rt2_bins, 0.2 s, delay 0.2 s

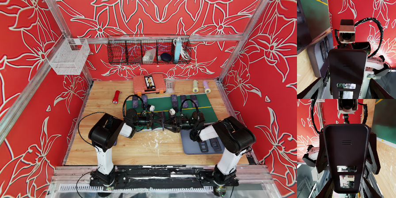R 259 -20 146, -1 100 0, 1 0 -100, 46. L 285 2 146, -1 -100 1, 0 1 100, 76. Camera -99 63 864, 61 2 -79, 0 -100 -2

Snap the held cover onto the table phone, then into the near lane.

0 128 128 128 128 128 128 252 129 127 126 125 130 129 46
